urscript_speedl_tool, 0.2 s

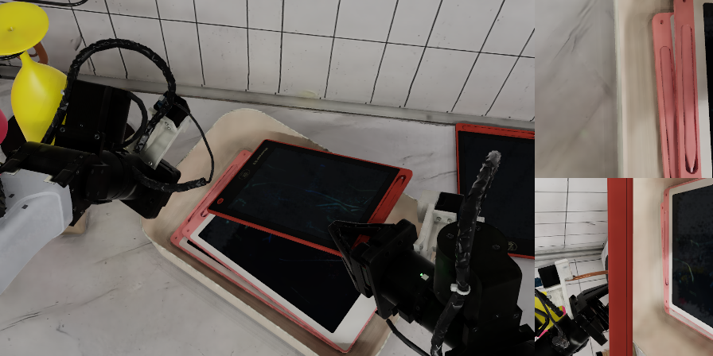R 89 597 277, -59 40 70, 29 92 -28, 5. L -133 690 402, 35 82 45, 81 -2 -59, 3. Camera 766, 1 86 51, 100 -1 0

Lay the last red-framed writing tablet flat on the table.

speedl(in_tool([0.027, 0.036, -0.106, -0.04, 0.31, 0.10]), a=5) # right
rq_move(255) # right
speedl(in_tool([0.000, 0.000, 0.000, 0.00, 0.00, 0.00]), a=5) # left
rq_move(255) # left
